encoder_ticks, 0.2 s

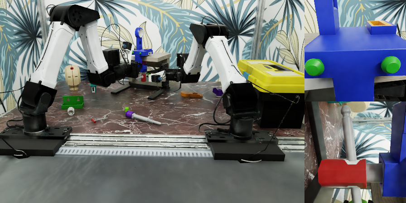R joints 17 140 80 54 -52 -94, 511 -13 93, 36 93 -7, 5 5 100, 18. L joints -32 120 46 78 -4 2, 443 36 148, 87 -48 4, -48 -88 -1, 26. Camera -658 -73 354, 95 4 -32, 4 -100 0
2238,3639,2958,2659,1459,977,18,1680,3416,2567,2940,2003,2065,26

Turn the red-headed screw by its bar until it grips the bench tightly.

2237,3635,2956,2671,1463,982,16,1686,3417,2567,2939,2028,2062,0
